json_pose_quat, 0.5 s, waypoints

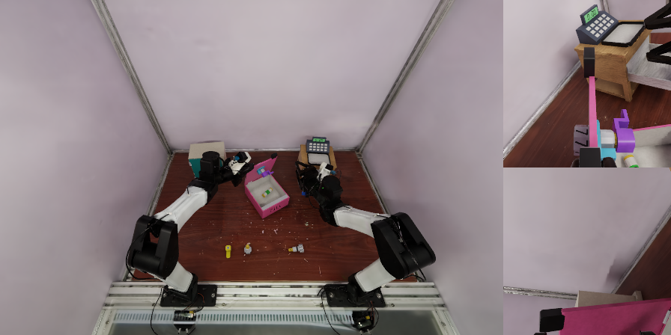R 437 -131 214, 91 42 -3, 4 -15 -99, 54. L 418 79 247, 54 -80 -25, -84 -48 -26, 12. Camera -112 59 873, 64 1 -77, 0 -100 -2
{"right": {"position": [0.437, -0.131, 0.214], "rotation": [0.556, -0.633, 0.339, -0.419], "gripper": 0.054}, "left": {"position": [0.418, 0.079, 0.247], "rotation": [0.210, 0.641, -0.463, 0.575], "gripper": 0.012}}

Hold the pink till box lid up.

{"right": {"position": [0.440, -0.135, 0.223], "rotation": [0.558, -0.630, 0.339, -0.419]}, "left": {"rotation": [0.209, 0.640, -0.463, 0.576], "gripper": 0.000}}
